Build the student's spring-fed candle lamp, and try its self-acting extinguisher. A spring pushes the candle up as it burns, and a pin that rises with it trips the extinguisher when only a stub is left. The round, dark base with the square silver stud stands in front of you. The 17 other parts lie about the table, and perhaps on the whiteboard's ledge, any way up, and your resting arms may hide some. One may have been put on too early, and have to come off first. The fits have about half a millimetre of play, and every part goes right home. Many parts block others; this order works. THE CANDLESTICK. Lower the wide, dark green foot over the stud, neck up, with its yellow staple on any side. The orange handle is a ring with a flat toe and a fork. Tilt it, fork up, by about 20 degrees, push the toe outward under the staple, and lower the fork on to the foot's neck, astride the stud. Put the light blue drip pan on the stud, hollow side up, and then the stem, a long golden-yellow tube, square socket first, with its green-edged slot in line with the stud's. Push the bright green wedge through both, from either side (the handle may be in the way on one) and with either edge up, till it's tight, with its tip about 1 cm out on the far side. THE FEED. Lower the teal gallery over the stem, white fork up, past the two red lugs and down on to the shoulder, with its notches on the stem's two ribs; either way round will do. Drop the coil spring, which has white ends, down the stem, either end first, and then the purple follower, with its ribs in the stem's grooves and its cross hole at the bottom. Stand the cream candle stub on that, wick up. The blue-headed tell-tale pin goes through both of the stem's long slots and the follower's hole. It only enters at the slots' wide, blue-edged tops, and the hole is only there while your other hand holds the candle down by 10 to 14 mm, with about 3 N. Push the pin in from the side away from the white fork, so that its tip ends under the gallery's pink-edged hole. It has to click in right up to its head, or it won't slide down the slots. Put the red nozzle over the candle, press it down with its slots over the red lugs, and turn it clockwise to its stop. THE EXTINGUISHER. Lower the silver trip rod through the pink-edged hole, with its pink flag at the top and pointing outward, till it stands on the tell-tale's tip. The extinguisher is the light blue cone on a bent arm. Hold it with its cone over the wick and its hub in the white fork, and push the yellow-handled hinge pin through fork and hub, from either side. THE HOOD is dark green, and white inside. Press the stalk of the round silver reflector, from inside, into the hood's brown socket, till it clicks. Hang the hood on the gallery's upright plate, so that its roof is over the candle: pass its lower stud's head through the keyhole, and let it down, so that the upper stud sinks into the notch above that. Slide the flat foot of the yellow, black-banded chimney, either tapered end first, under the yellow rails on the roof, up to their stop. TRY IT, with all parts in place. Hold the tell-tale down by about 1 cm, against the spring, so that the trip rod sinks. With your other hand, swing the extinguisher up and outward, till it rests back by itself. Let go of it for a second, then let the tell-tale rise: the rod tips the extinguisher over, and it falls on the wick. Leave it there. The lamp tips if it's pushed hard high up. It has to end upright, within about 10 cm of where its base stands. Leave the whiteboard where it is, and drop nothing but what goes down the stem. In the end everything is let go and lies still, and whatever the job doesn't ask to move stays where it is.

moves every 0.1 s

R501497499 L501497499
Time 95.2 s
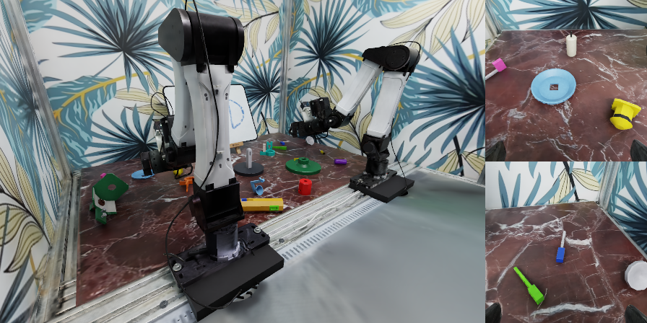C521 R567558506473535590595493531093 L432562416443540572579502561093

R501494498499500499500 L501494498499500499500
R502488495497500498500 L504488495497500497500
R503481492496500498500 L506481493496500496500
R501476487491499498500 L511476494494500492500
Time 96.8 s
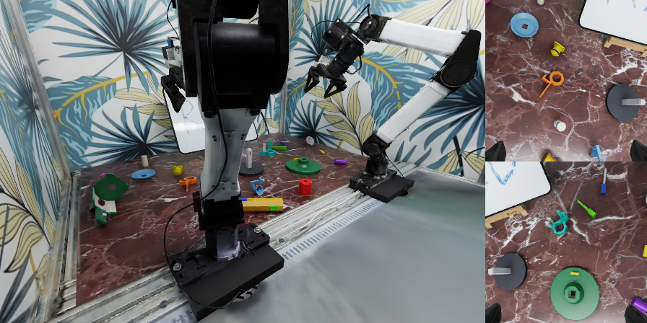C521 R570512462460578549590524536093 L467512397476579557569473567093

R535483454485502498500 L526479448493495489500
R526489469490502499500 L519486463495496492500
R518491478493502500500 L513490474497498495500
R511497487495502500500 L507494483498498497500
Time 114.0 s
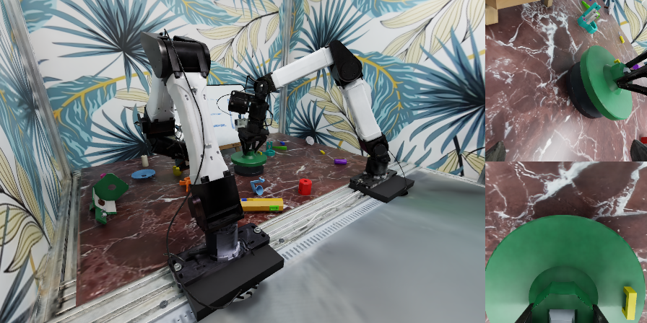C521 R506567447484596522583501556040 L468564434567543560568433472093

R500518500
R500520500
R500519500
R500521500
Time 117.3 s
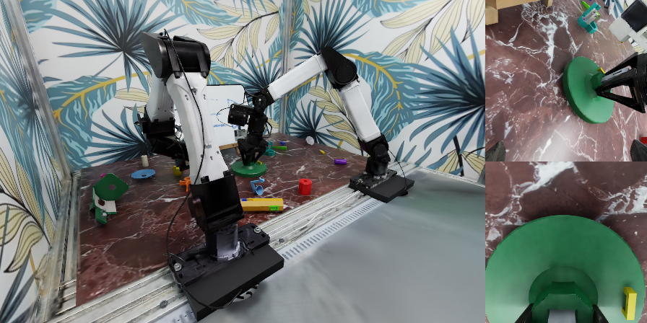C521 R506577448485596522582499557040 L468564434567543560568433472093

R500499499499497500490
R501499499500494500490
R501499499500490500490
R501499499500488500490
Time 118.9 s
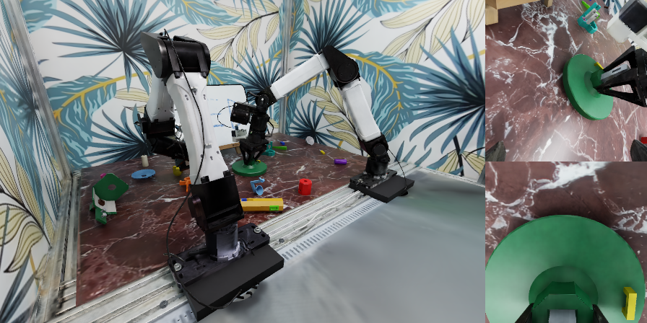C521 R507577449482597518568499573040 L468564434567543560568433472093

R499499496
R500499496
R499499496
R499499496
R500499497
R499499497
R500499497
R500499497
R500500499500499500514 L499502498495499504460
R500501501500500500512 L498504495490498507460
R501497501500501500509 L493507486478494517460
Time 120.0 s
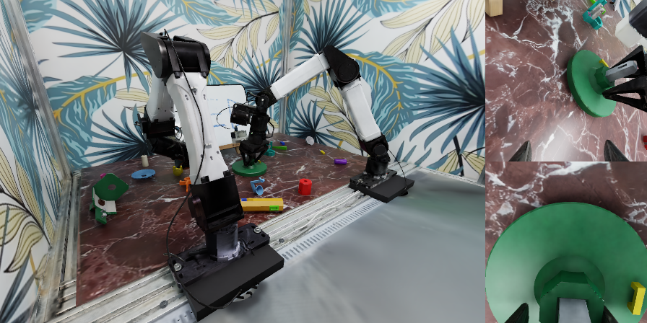C521 R508578447483597517565498576051 L468565433566546559570433475054

R501492508500505501500 L487507479470492527470
R501483507500506502500 L476503465462490540479
R501474508501507503500 L465503453458488548494
R498472510502507505500 L461505446460487548500
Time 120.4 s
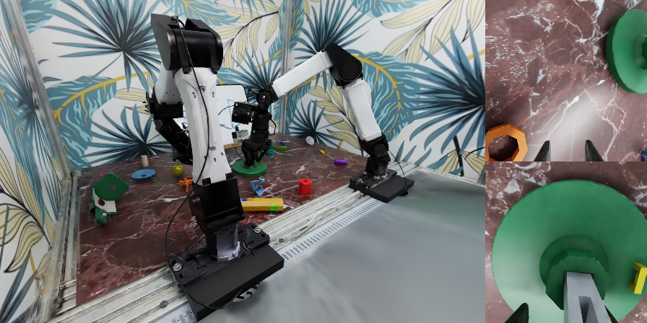C521 R510575443486598514562498579051 L464568425538583540591458501025

R495473514503508506500 L459507445464487545500
R494482518503509505500 L466504456473490535500
R494489519502509504500 L473501466481493526500
R494493519502510504500 L482499477488495517500
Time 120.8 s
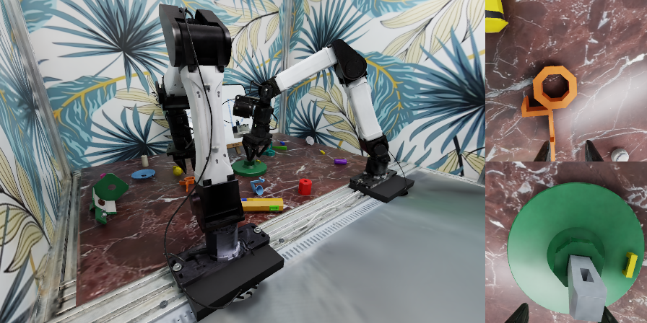C521 R511570442484598514561499579051 L457571415508598518599490514025

R493494519503510504500 L488496485493496511500
R492494520503510504500 L493495490497497507500
R492494520503510505500 L495494493498498505500
R493496518503509504500 L497494494499499504500
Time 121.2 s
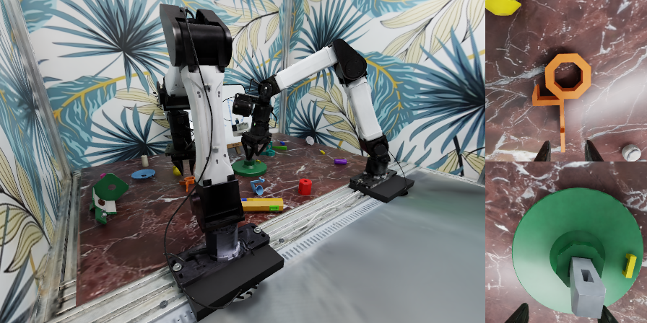C521 R510569443483598514563500577051 L455572413503599515599495515025

R496499515503507503500 L497493496499499503500
R497500511503505502500 L498494497
R496500506502502501500 L499496498
R497501502 L499498499
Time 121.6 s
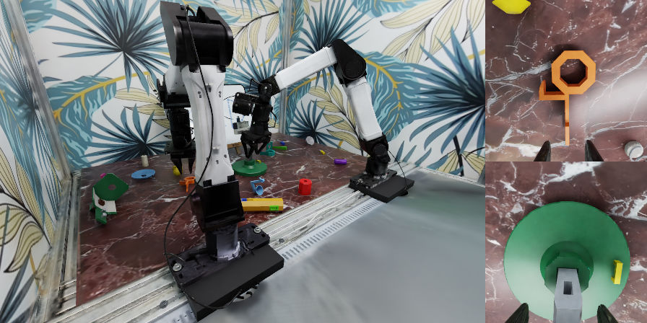C521 R509568446482597517567499574051 L455570412500599514599497516025

R498501501
R501504500
R502504499 L499499502
R502504499 L499499502
R502504499 L499499502
R502504499 L499499502
R501504499 L499499502
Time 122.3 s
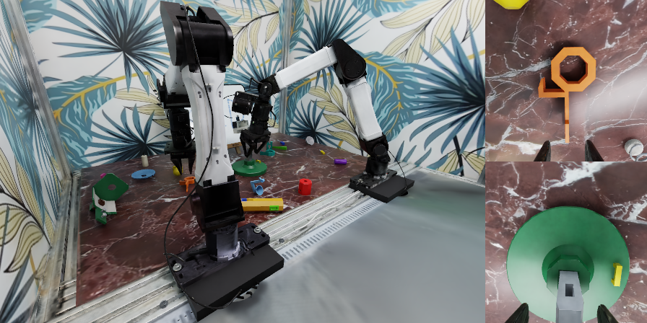C521 R508568446481597518567499574051 L455570411500599513599497516025

R501504499 L500499502
R501503499
hold
hold
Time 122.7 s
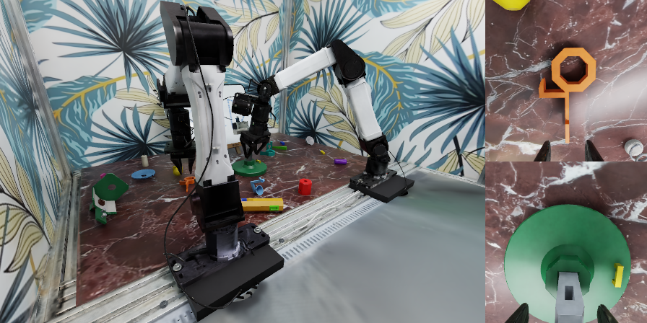C521 R509569446482597518567499574051 L455570412500599514599497516025

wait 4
L500503501
L499505501501500500500
L499510503
L498514504
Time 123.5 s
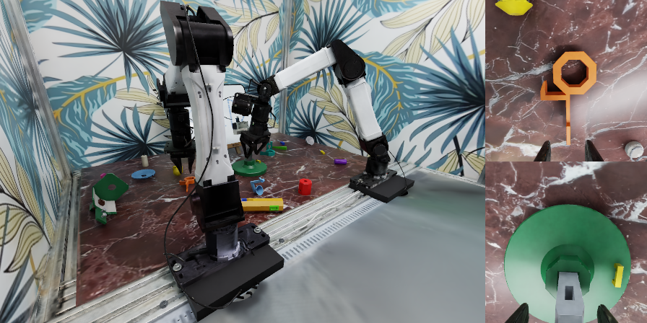C521 R509569446482597518567499574051 L454570413500599515599498516025

L499519504501500501500
L499525503
L500529501
L501529501
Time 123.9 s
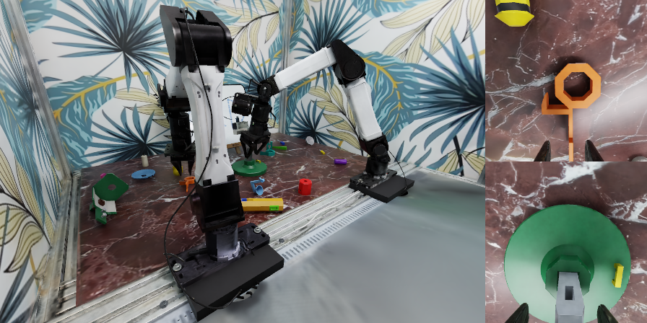C521 R509569446482597518567499574051 L454573415499599517599498516025

L501523500
L502521499
L502520498
L503523496
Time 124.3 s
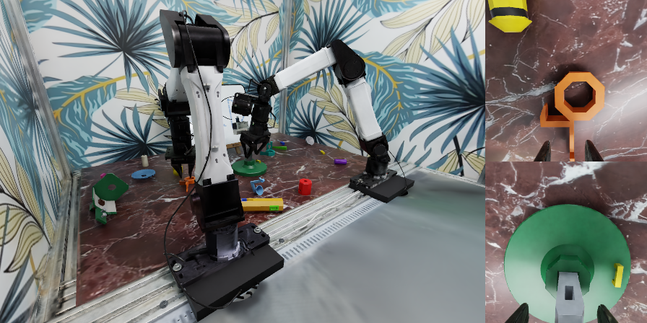C521 R509569446482597518567499574051 L453576416498598518599499516025

L503522495497500498500
L504521494497500498500
L504520493497500498500
L504519493497500498500
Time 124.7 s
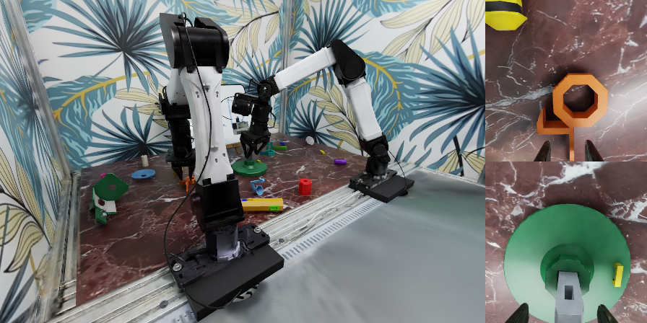C521 R509569446482597518567499574051 L453578416499598518599499516025

L504517493496500498500
L503515494497500498500
L503514494497500499500
L503513494497500499500
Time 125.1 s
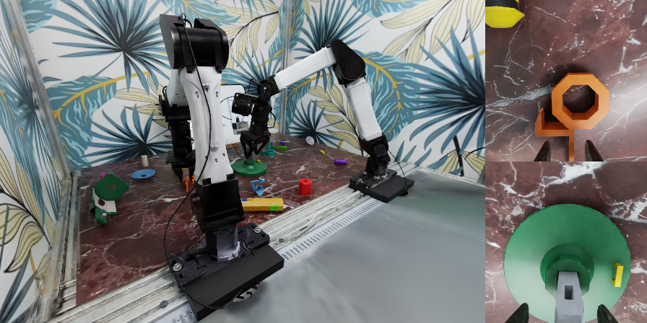C521 R509569446482597518567499574051 L453579415499598517599498516025

L503514494497500499500
L503512494497500498500
L502508496
L501503499
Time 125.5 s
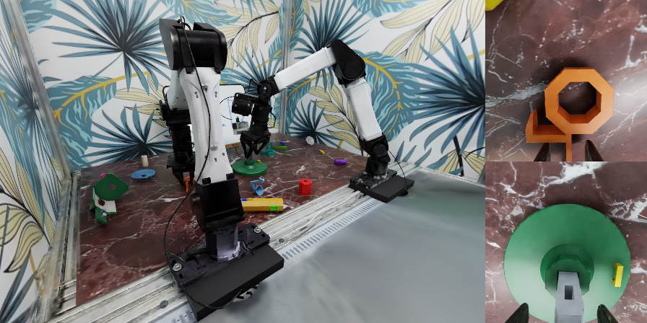C521 R509569446482597518567499574051 L454582414500599514599497516025

hold
hold
hold
hold
L500500499500500500476
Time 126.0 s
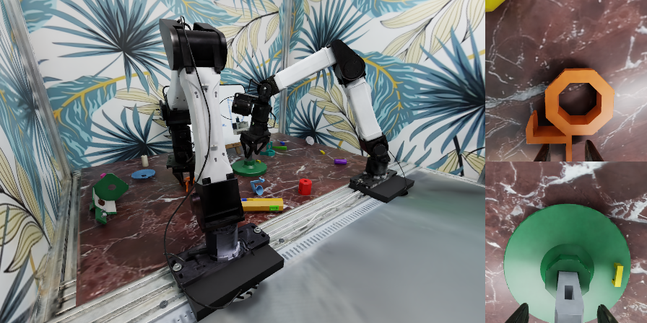C521 R509569446482597518567499574051 L454582414500599515599498516017

L500500499500500500476
L500500499500500500491
L500499500
L501499500
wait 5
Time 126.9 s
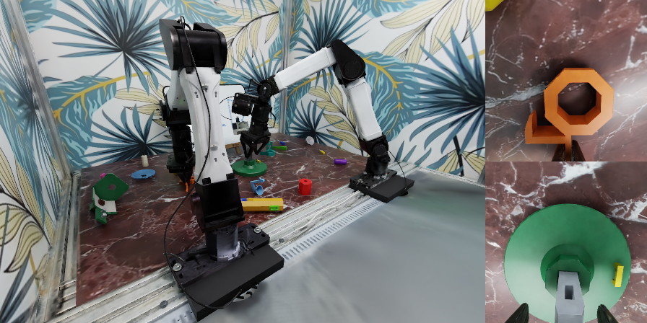C521 R509569446482597518567499574051 L454583414500599515599498516004

R506496496497502499487 L500496499
R512493491495505498487 L501493498
R526484481489511495493 L504484498499499498497
R538474472485517493500 L507475500499498496497
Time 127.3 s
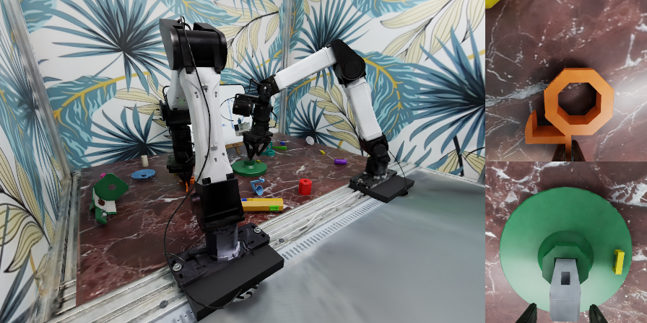C521 R512569444487598513570500571039 L455582413501599513599497516004

R553460463481524490500 L519463506501496490497
R565452455478529487500 L530454516504494484497
R572450450478532483500 L548448525506492475497
R576451448478533480500 L561447529505490468497
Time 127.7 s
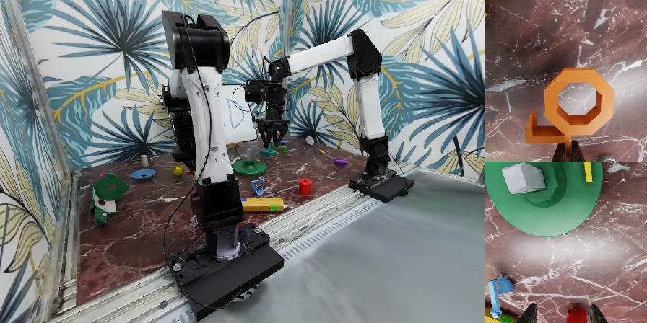C521 R528555432497600495586505551039 L463572418514598515596483521004

R563456453478531483500 L571446528502489464497
R550459457479529488500 L575445527500489461497
R518468467479524498500 L568450523498490464497
R492476475478520508500 L559456519497492467497
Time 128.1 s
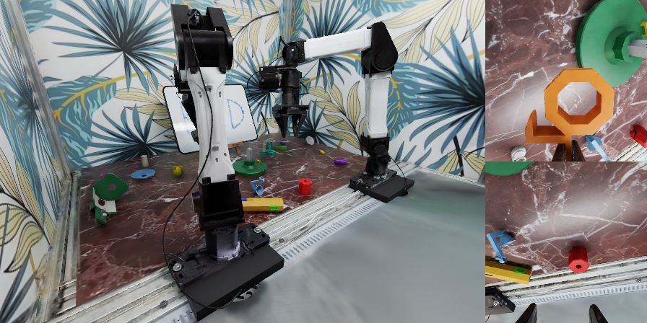C521 R539543422500597476596506527039 L482556428542588521584453527004

R461488490477514518500 L543467513497494475497
R438494503477511528500 L531473511498496482497
R425495518479508535500 L519481508499498488497
R419496525480504539500 L511487506500499492497
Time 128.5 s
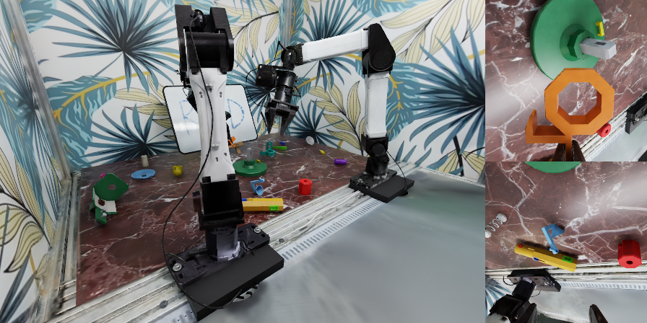C521 R524542424474587458594532509039 L490550431554582521575442531004

R422494534483500542500 L507491504500499494497
R428490540486498545500 L505493504501500495497
R444488541490497541500 L504493504501500496497
R457487539493496537500 L504493504501500497497
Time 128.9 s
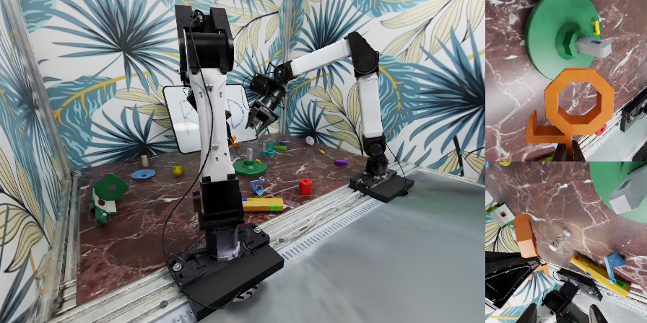C521 R506543439445566450578563498039 L491550431556580521574441532004

R472489529495496527500 L503494504
R483493520496497519500 L502495503
R490495508497497513500 L501497502
R493496501498497509500 L501499500
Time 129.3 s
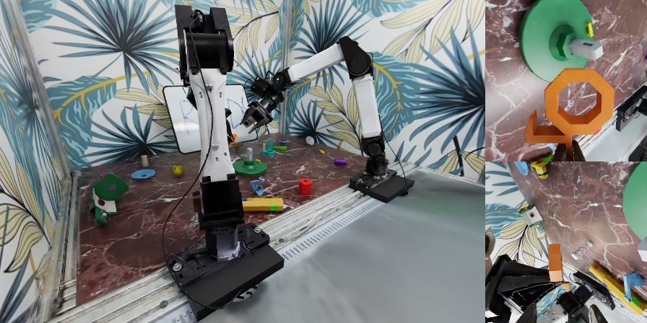C521 R502542447435556448567574495039 L492548432557579522573439532004

R494496498499497507500
R495497498500497505500
R496498499500497504500
R496499498500497504500
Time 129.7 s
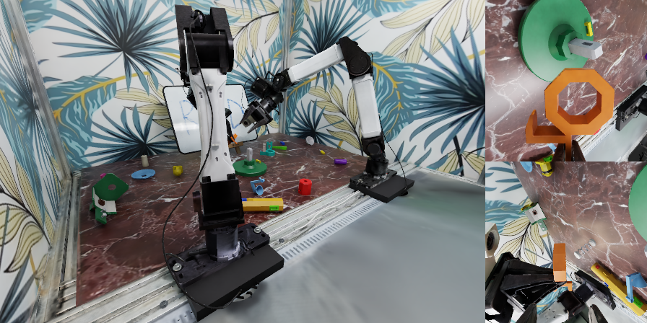C521 R501542446434553447565576496039 L492548432557579521573439532004

R497499499500498503500
R497498500
R498498500
hold
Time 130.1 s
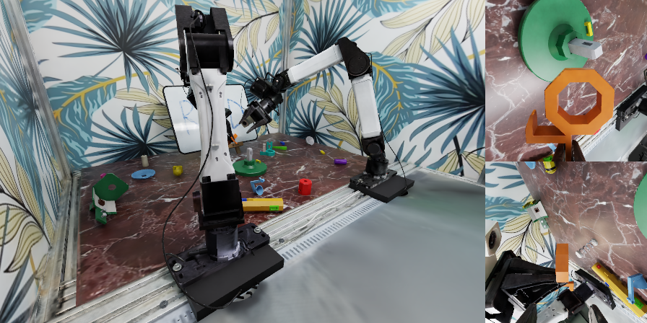C521 R500541446434552446563577497039 L492548432557579521573439532004

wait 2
R498500499
R496501498
R492503496
R489505493500500501500
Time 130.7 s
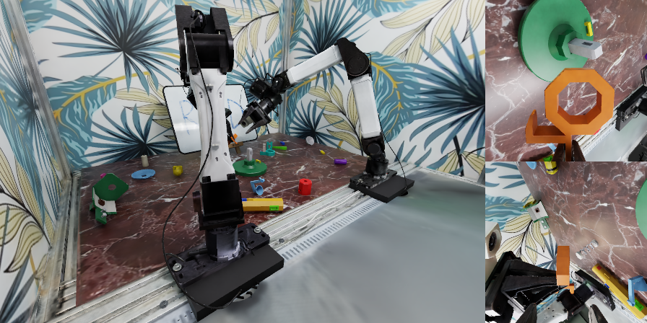C521 R499542446434551446562578497039 L492548432557579521573439532004

R487506491
R486507490
R487508491
R489510492
